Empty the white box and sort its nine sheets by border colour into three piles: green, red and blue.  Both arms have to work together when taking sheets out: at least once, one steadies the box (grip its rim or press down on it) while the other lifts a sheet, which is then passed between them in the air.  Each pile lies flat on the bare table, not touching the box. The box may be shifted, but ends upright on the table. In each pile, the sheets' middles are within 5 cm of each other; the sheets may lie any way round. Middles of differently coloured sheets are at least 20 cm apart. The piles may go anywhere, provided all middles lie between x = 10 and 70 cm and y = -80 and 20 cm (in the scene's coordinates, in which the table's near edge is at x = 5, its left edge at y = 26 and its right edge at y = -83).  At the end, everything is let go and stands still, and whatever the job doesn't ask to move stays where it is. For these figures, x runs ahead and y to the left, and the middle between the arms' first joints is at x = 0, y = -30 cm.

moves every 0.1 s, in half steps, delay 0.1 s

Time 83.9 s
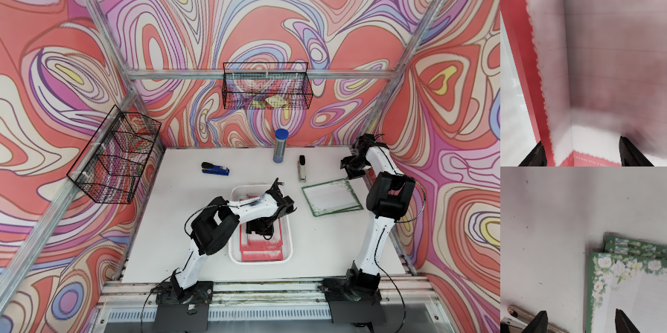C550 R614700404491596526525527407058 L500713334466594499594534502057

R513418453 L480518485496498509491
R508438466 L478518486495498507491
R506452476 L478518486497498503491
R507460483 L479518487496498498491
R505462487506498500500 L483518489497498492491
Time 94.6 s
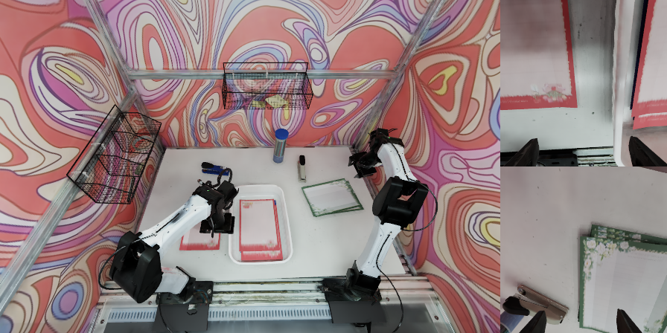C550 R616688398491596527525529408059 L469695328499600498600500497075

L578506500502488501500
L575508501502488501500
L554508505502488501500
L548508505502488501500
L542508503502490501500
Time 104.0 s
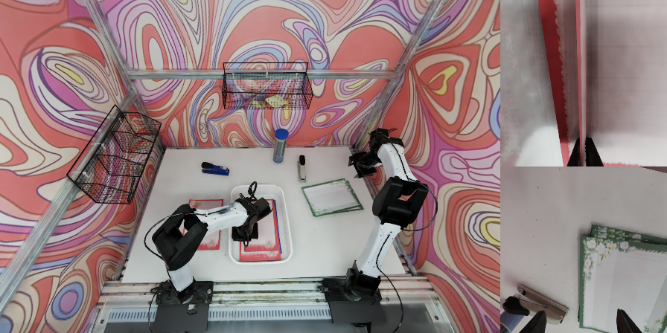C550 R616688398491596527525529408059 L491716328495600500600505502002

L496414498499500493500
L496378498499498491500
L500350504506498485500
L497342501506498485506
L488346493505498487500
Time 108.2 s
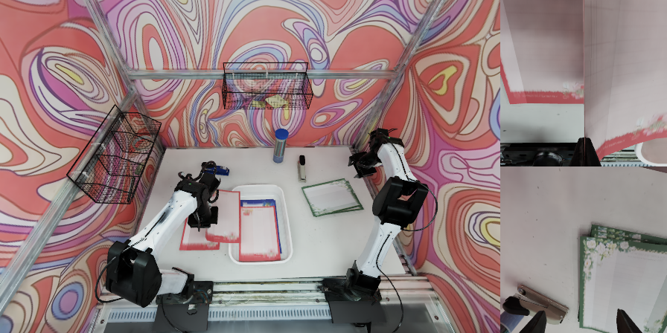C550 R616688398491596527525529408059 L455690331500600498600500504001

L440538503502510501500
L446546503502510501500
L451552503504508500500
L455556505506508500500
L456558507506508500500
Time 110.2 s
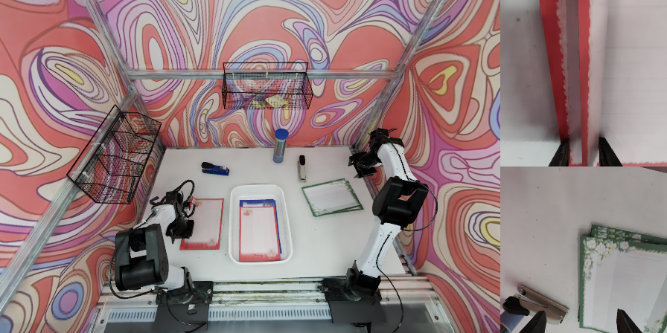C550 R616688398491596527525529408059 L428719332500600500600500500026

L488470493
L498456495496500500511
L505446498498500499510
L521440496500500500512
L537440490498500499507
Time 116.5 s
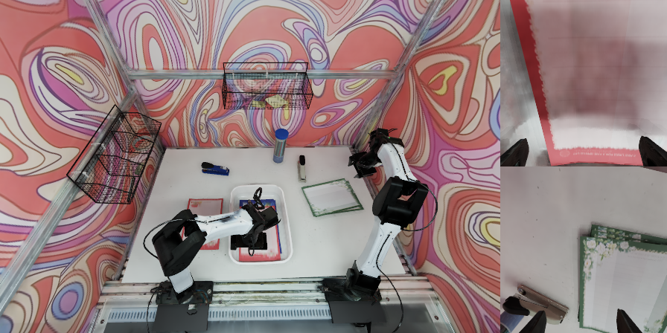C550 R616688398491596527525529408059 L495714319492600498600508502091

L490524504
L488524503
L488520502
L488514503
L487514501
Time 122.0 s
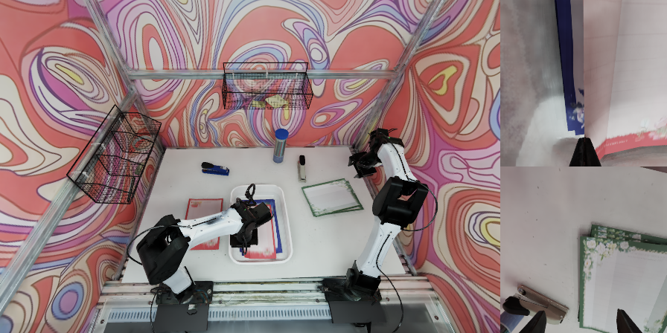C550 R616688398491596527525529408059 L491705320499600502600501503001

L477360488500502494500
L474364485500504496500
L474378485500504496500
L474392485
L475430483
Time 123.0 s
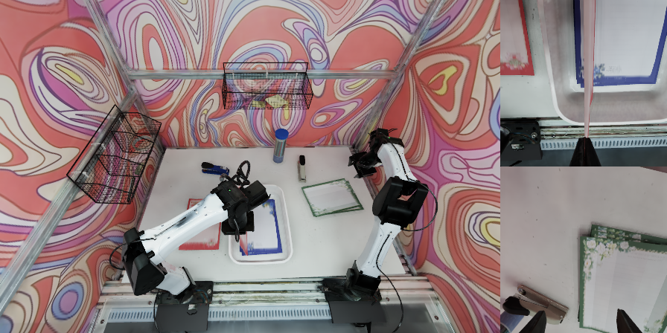C550 R616688398491596527525529408059 L488675320502600504600498503001

L499484497501502492500
L501486498502502494500
L502494501
hold
hold
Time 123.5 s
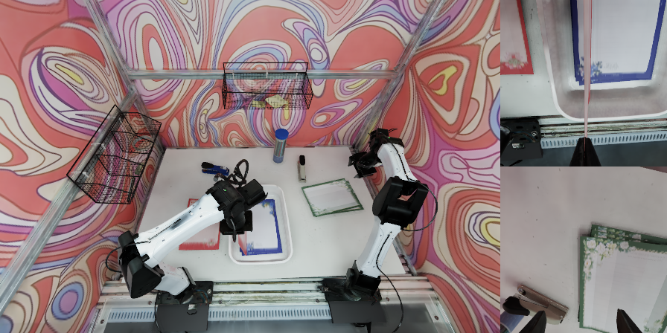C550 R616688398491596527525529408059 L488673320505600504600495502001

hold
L490506504
L475512509
L455524514499500502500
L444534515
L441538516496504505500
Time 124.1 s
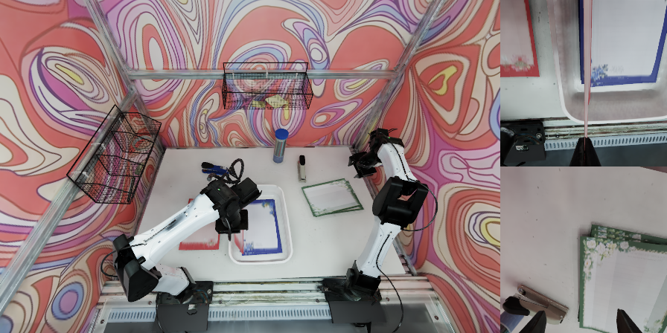C550 R616688398491596527525529408059 L483674321505600505600494503001

L443538517497506503500
L443538517497506503500
L443538517498508504500
L443538517498508504500
L443538517498508504500
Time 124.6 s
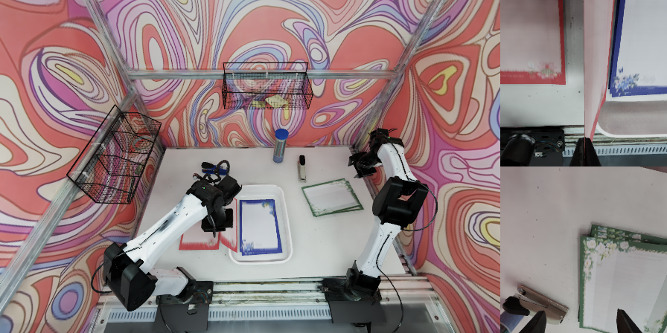C550 R616688398491596527525529408059 L470681325503600502600497505001

L442538519498508504500
L442538519499508502500
L442538519499510502500
L440538518498510504500
L443538517498510504500
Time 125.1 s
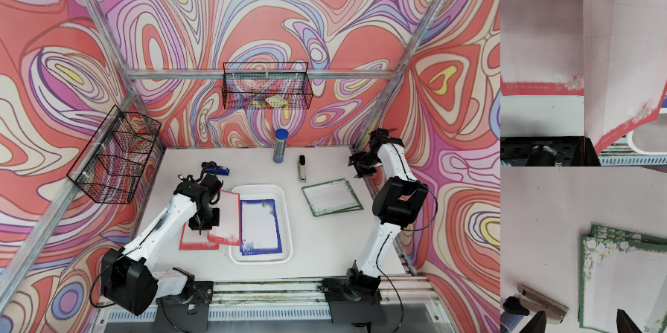C550 R616688398491596527525529408059 L458687328501600500600499505001

L443540517498510504500
L444548515498510504500
L444552513498510504500
L450562509498508504500
L454566507498508504500
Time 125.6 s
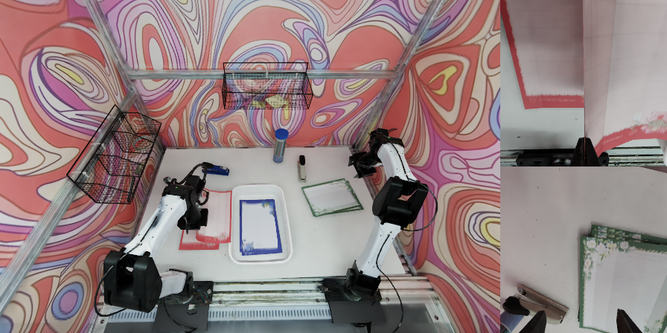C550 R616688398491596527525529408059 L446693331501600500600499504001

L456570505498508504500
L456570507501506503500
L456570507501506503500
L456570507501506503500
L460562507501506503500
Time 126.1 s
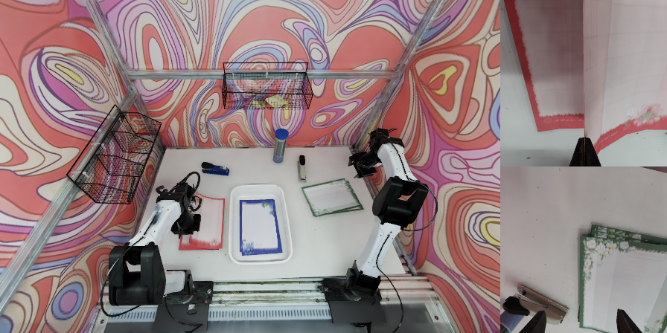C550 R616688398491596527525529408059 L437705330501600498600499503001

L465556507501506503500
L469550506501506503500
L474548504
L480544500
L483540499
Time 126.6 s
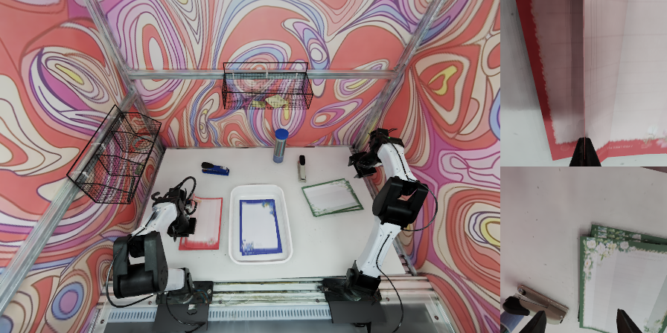C550 R616688398491596527525529408059 L431713331501600499600499501001

L484536497499502502511
L484534496499502502511
L483528493497500501518
L483524493497500501511
L483518493497500501514
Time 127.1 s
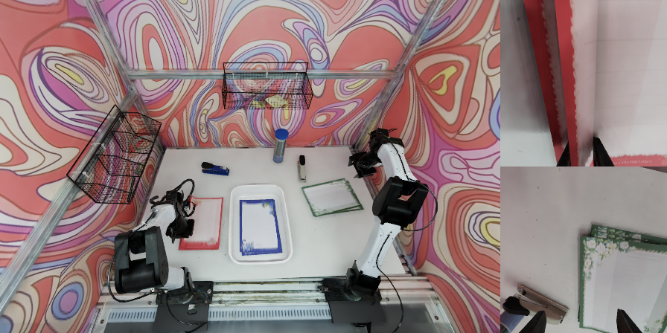C550 R616688398491596527525529408059 L428717332500600501600500501018

L482514492496502500509
L487496490495502502507
L489476489
L499462493496502500510
L504454495497500501509
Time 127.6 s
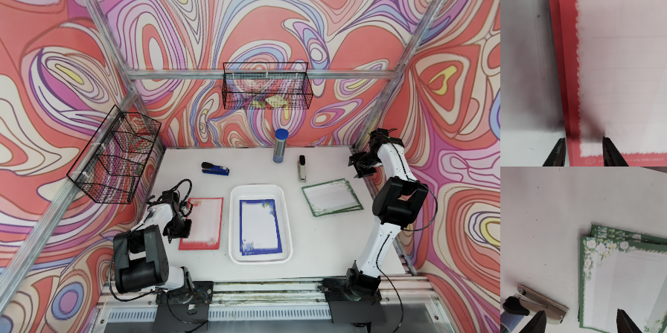C550 R616688398491596527525529408059 L426716332500600500600500500033

L519452491496500500511
L534454486494500500507
L549456486494498500510
L556458487494496500507
L560462486494492500510
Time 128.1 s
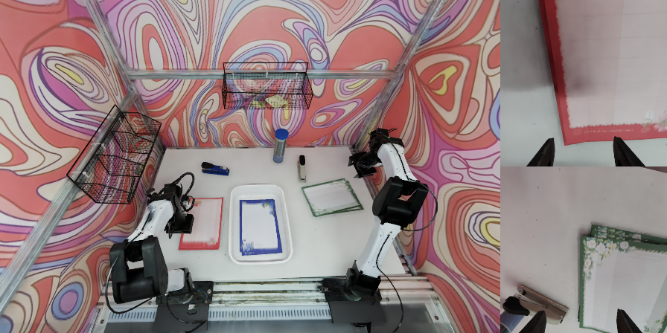C550 R616688398491596527525529408059 L431706333500600502600500497050

L560464486494490500507
L559464488494490500510
L559462488496488500507
L559464490496488500510
L559466488495488502506
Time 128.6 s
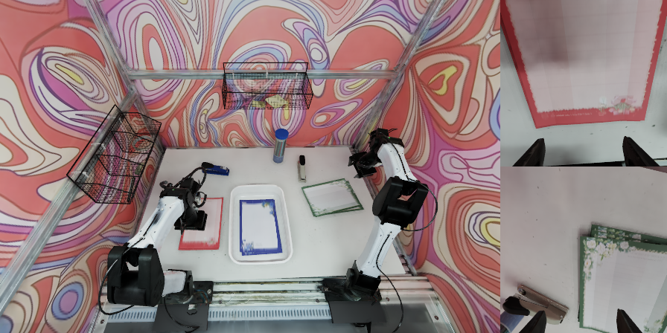C550 R616688398491596527525529408059 L443698333500600501600500495065

L560476486495488502505
L563488485495488502500
L563502483495488502500
L563510483495486502500
L564512488495486502500
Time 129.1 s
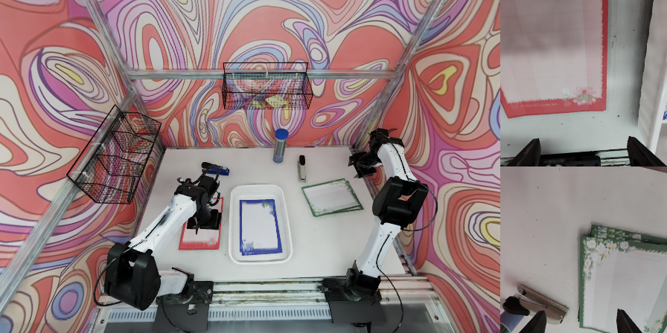C550 R616688398491596527525529408059 L457693331501600501600500495071

L567512491497486503500
L570512495499486502500
L571512495499486502500
L571512497499486502506
L572514500500488500506
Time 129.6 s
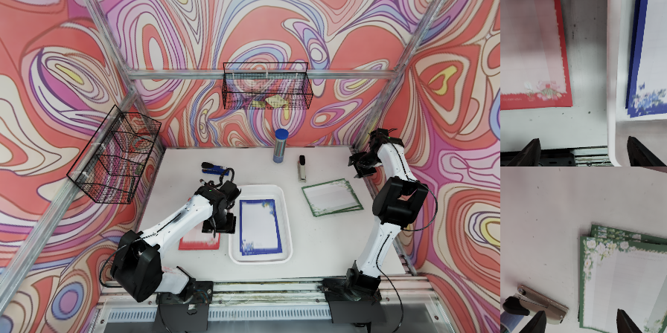C550 R616688398491596527525529408059 L471695328499600499600500496073

L572514498502488501500
L569514496502488501500
L551512498502488501500
L543512501499488502500
L537512500499490502500
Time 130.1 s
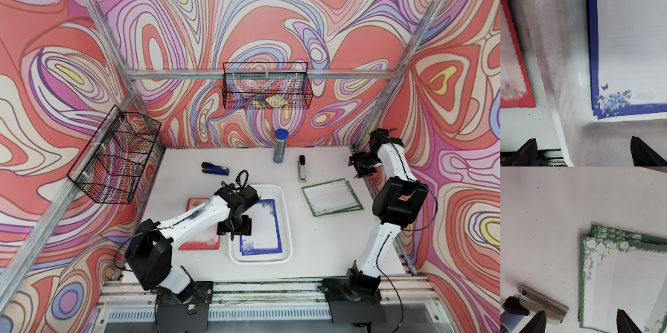C550 R616688398491596527525529408059 L484696326500600499600500498077

L539512501499492502500
L535512495499494502500
L525510498499494502500
L520510500499494502515
L520510500499494502515
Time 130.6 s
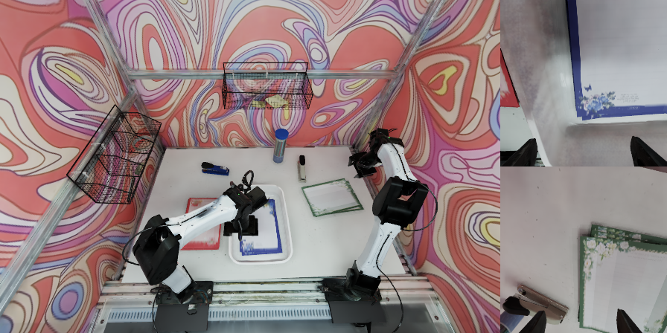C550 R616688398491596527525529408059 L489696326500600499600500500080

L522512499499496502508
L523512497
L523512497
L518510499
L513510501
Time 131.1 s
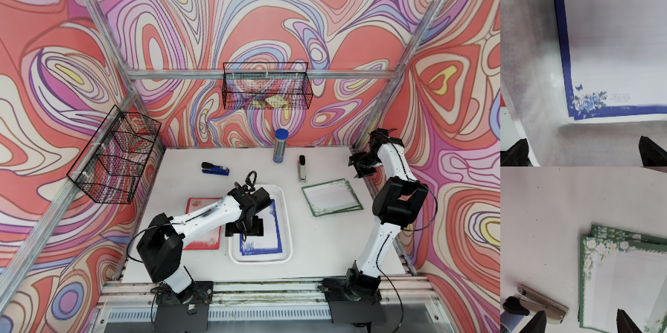C550 R616688398491596527525529408059 L493696326500600499600500500091

L506510500
L504510500
L504510500
L504510500
L504510500
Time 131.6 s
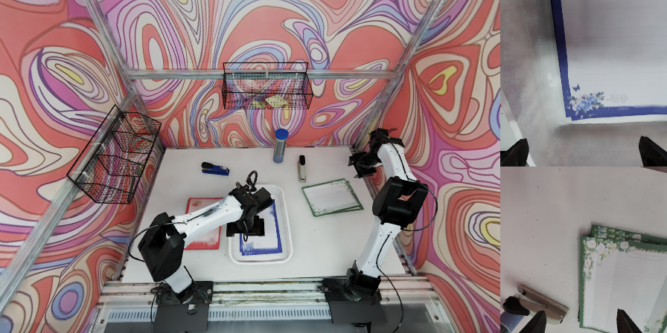C550 R616688398491596527525529408059 L493697326500600499600500501091

L504506500
hold
hold
hold
hold
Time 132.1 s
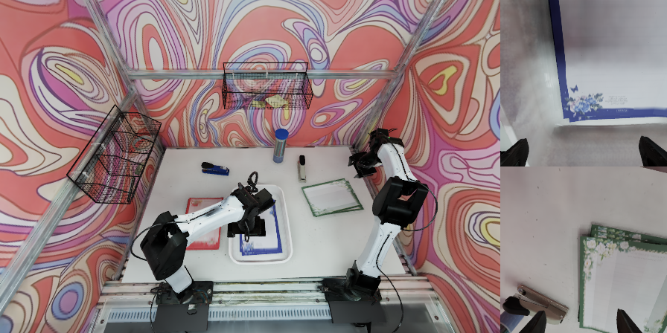C550 R616688398491596527525529408059 L494698326499600499600501502091

L500522511501498509500
L500544520500496515500
L499564519501498513500
L497566512502498510500
L495550507
L492546503
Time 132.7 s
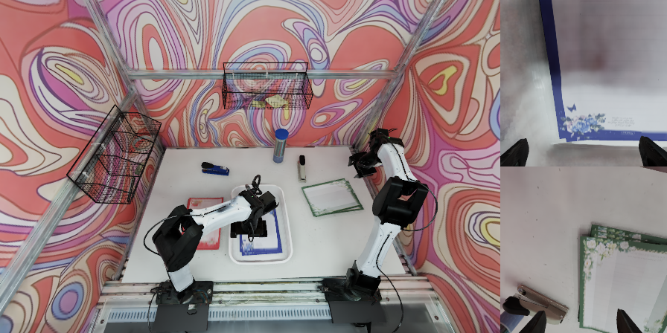C550 R616688398491596527525529408059 L495706328494600498600506504091

L493544501
L492542499
L490534498
L490528498
L490526498
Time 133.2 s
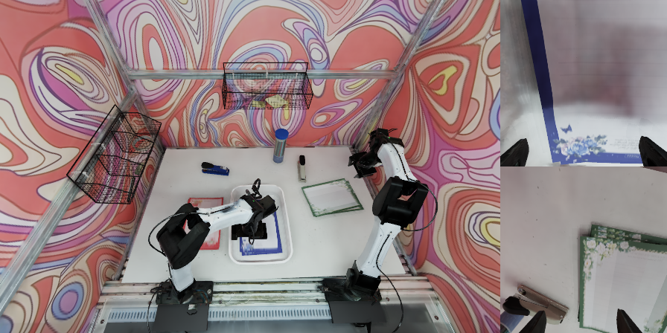C550 R616688398491596527525529408059 L495713329494600499600506504091

L487528495
L485526494
L485524494
L487524495
L487524495
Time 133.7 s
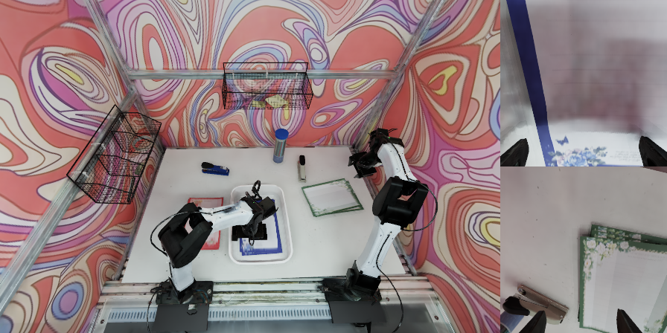C550 R616688398491596527525529408059 L496716329495600499600505504091

L485520494
L485514494
L483514493
L482514492498500506500
L482512492498500506500
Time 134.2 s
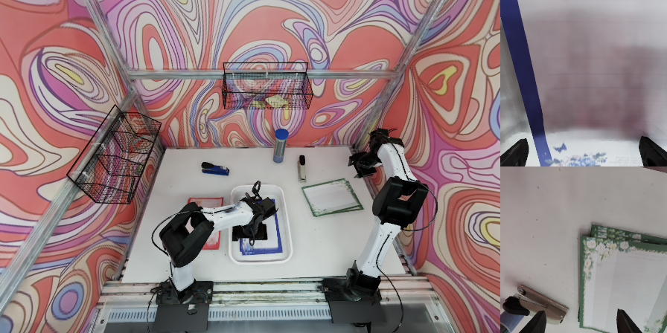C550 R616688398491596527525529408059 L496717329495600500600505504091

L482512490498500506500
L484512491498502506500
L484512491497502507500
L482512490497500507500
L482512492497500507500
L482512492497500507500
L482512492497500507500
L482512490497502507500
R487494495503498499500 L489510491497502507495
R475486487 L493510491497502507495
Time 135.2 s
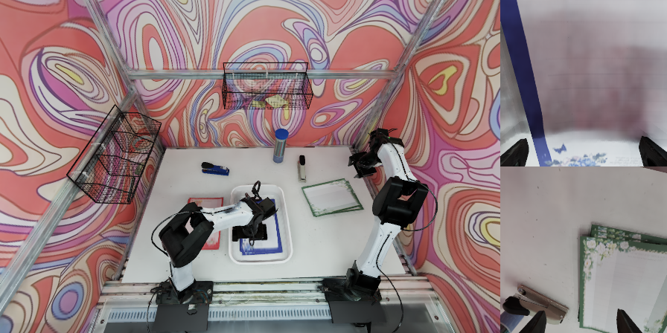C550 R616688398491596527525529408059 L496717329496600500600504504090

R457474478505496498500 L495510491497500507492
R441452475512496497500 L494510493497500507495
R435436475518496494500 L494510493496500514494
R437434475518496493500 L494508493494500519500
R442442478517498492500 L495508491494500524493
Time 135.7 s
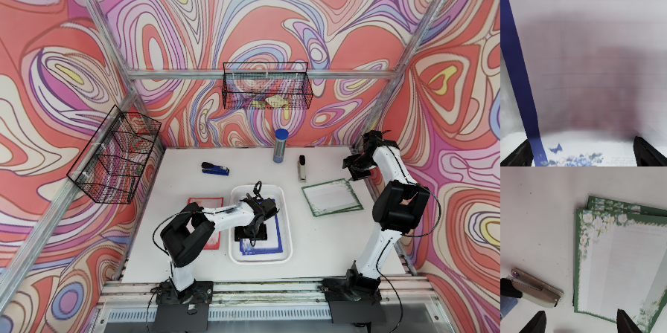C550 R606685392489595528529530409059 L497717329494600501600505504081

R445452477514498493500 L493508491495500526495
R446456475514498493500 L489508489495498528494
R446454473514500493500 L491510490495498528500
R446450473514500493495 L491510490495498528494
R446448475514500493495 L491510490495498528495
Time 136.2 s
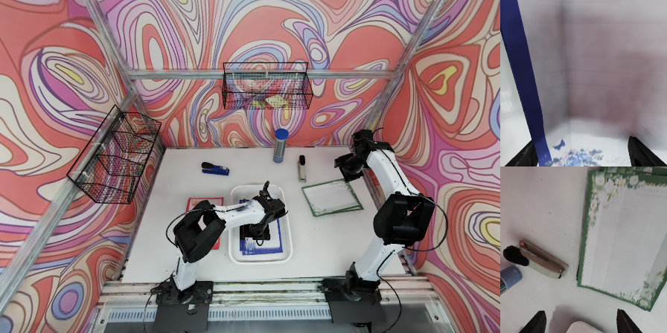C550 R593678386490594533533535412058 L499716330482598500598518503072

R446452473514500493500 L491510490495498528494
R448456469511500494500 L491512490495498528500
R448458469511500494500 L491512490494498526494
R448456469511502494500 L491514492495498522500
R449458466511502494500 L489514491494498519495
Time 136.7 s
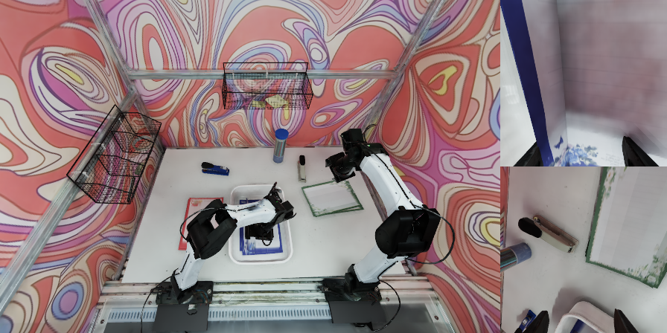C550 R580669382490591540538540417055 L501715330469595500595531503062

R450458464511502494500 L489516491495498517500
R453460463509502493500 L481516490494498515491
R452460465509502493500 L472516490495498513491
R452460465509502493495 L467518490494498508491
R453456467512502492495 L470518489494498504491
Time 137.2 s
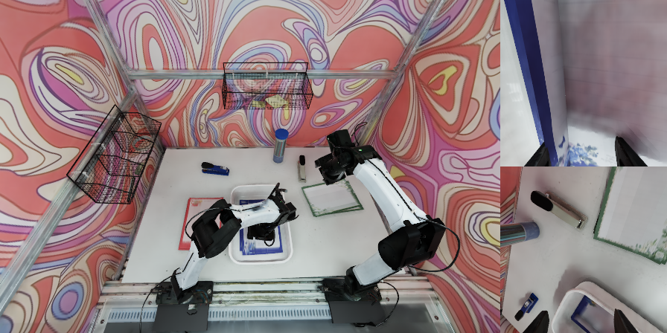C550 R567663375490590543542543420054 L500715329465594500594535503050

R455448468514504493500 L470518489496498500491
R454440470518504494500 L473518491493498495491
R455438472518504494500 L477516493493500491491
R456440471517504496500 L479514493493500486491
R457442473517504496500 L479512493493500480491
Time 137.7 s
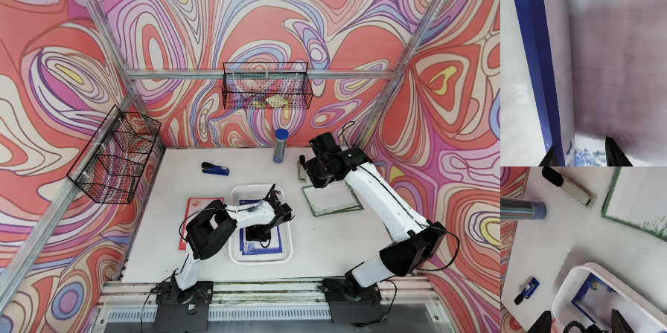C550 R553657368490588547547546424050 L497716329468595501595532504034

R458446471515504495500 L481512494494500478491
R457446473516504494495 L485510494495500476491
R457450473514506493495 L489508495496502474491
R463462480512506492500 L491506496495502470491
R469476485508506492500 L491504496496502468491
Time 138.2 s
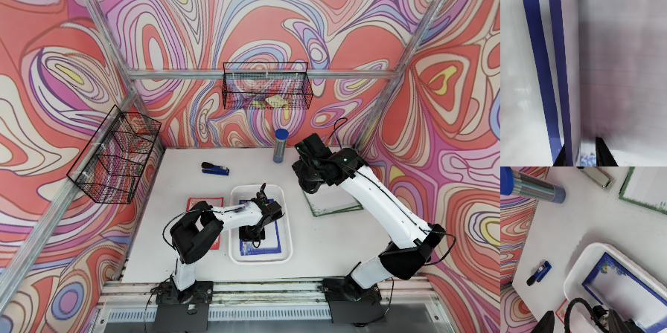C550 R541646362488583554550552431046 L494717328481598501598519505018

R489488495506508492500 L493502497495504470493
R502492501505508493500 L495500496496504472494
R510496507505508493500 L497472497497506481495
R508496506504506495500 L496446498498506488495
R506494507504504495500 L494420498500510496500
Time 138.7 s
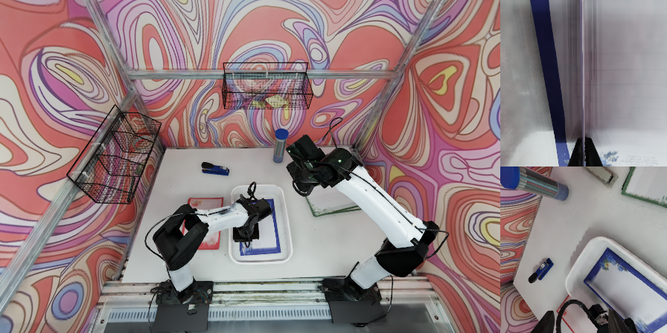C550 R537645360490583555550552430046 L492716328496600500600504505002

R506494507504504495500 L492398499503514499500
R504496506503504497500 L494408500504514500500
R503498503 L486410496508524506500
L481412494512532514500
L482404497517542516500
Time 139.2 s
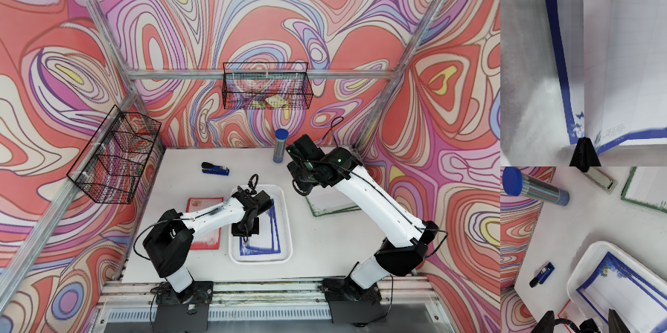C550 R538644360493582557549552430046 L492703329496600503600504497001

L484396502521546517500
L485404511523546518500
L488414519524546521500
L492426529524548521500
L498432536524548521500
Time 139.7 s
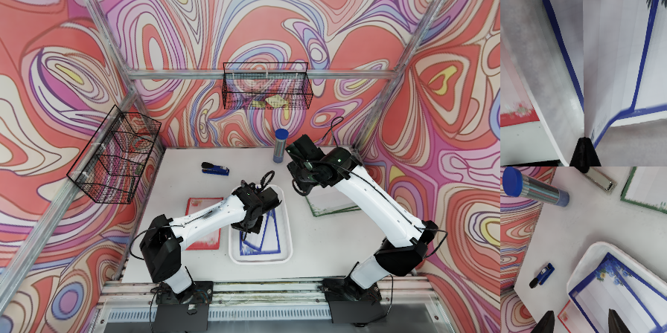C550 R538644360493582557549552430046 L493688330489598517595515473001

L504436543524548521500
L509442545525548524500
L511446546524550525500
L513446547525550524500
L512444549525550524500
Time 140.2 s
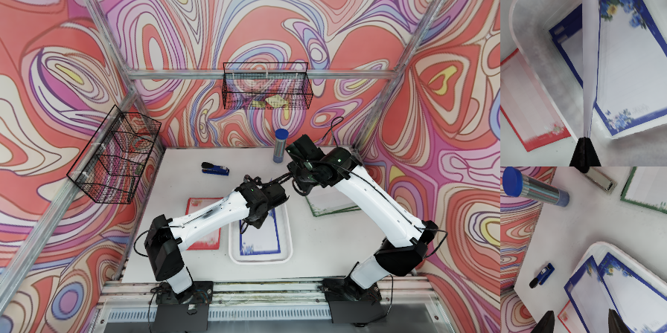C550 R538644360493582557549552430046 L495678338486593534582530451001

L515444547524548521500
L512456538519536517500
L514460534518532514500
L513462531517530511500
L515462530516528509500
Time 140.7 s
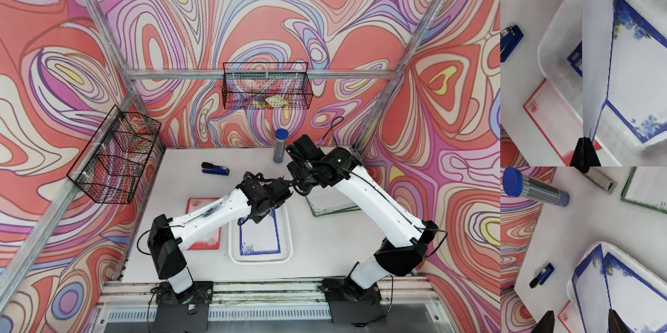C550 R538644360493582557549552430046 L497672344485587546564544437001

L516462529515524506500
L514468523512518503500
L512470523513516501500
L512472523513514501500
L514470523513516501500
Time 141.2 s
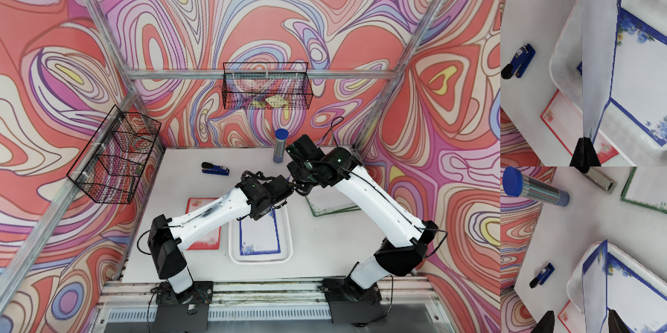C550 R538644360493582557549552430046 L498669347486584552554550432001

L514466523513516501500
L513468521511514500500
L510470517510508498500
L510476513508506497500
L508478512508504497500
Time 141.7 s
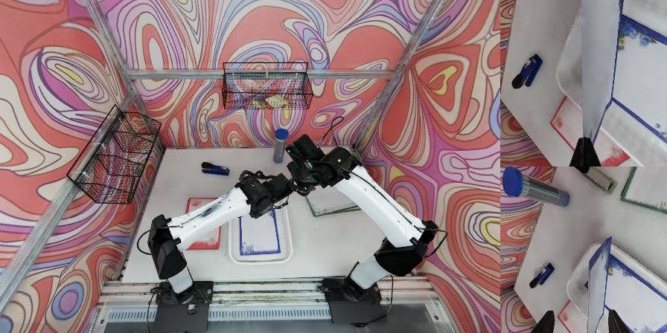C550 R538644360493582557549552430046 L499667348488583555547554430001

L508480512509502495500
L508480512507502494500
L507482509506502496500
L504486506
L501492503
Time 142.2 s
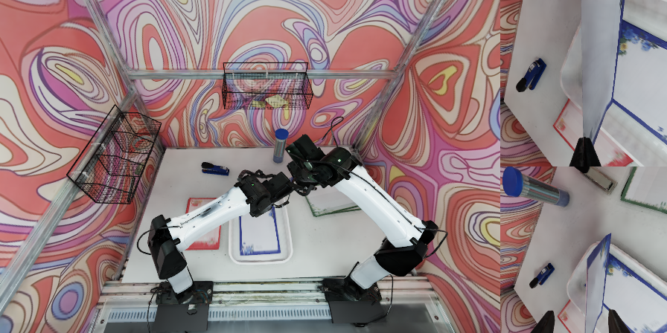C550 R538644360493582557549552430046 L501665349490581557546555430001

hold
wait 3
R499520513
R498540525
R495558537
R497560544
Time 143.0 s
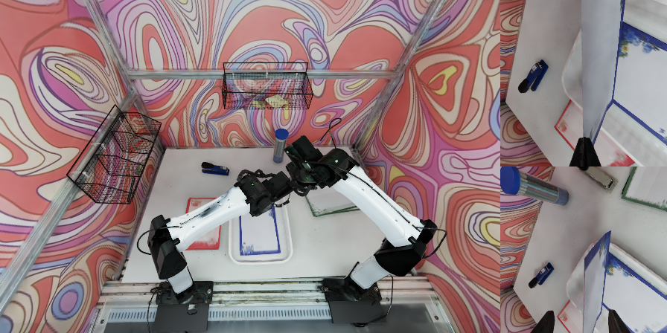C550 R537647361493583556549552430046 L501665350490581558546555431001

R495536537504498500487
R495520526504496500487
R496512516504496500461
R500510511503496499468
R503512508501498498487
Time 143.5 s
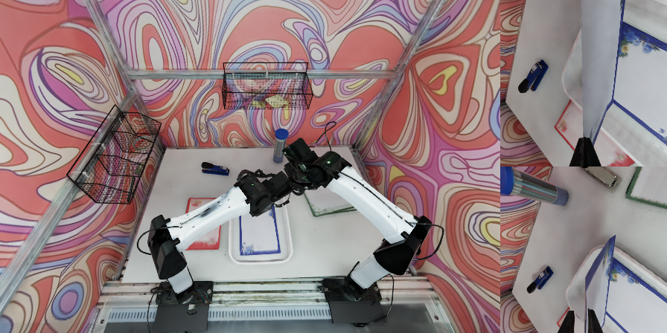C550 R537653366492582557548553430007 L501665350490581558547556431001

R504508506
R504508506
R506508507
R507506505
R509504504 L503498497
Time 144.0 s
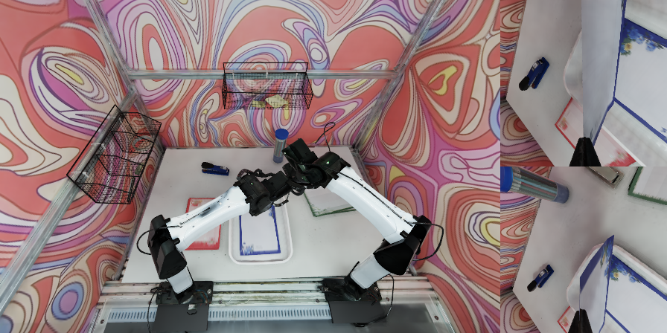C550 R536653366490582556548553430001 L500665350488581558547556432001

R510502502500500494500 L503498497499502497530
R510502502500500494500 L504496495499502497530
R507500499 L493478475499500497539
L480464455498498499521
R498500495 L477466456500498500511
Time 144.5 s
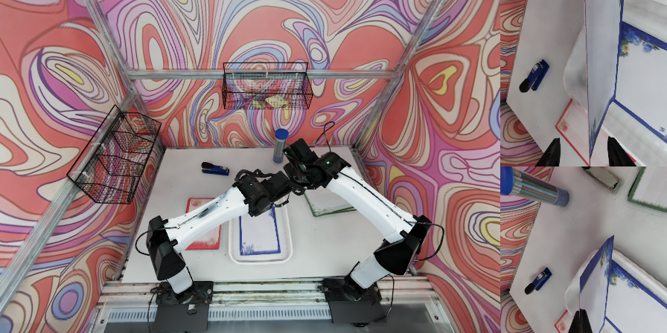C550 R537654367492582557550553431001 L500663348491581558546555431044

R511502485497506503500 L477488467494486498500
R523504477494508504500 L478516480491476496500
R540508463491514507500 L483544484483464493507
R553500451488518512500 L485560479478458491507
R563494444487520514500 L487572475474452489507
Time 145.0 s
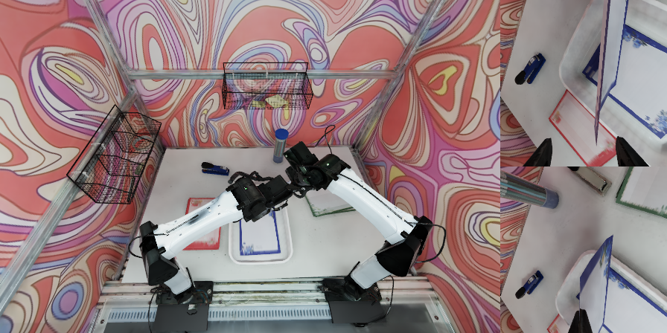C550 R541657364496584554549549428001 L499659342493582556554551433054

R560496441487520516500 L485584474469450491500
R556504439484518517500 L483586473469448491506
R552510437482518516500 L481584473470446489500
R552510437481520518500 L482582471470446489506
R551510437481520518500 L484582471470446489500
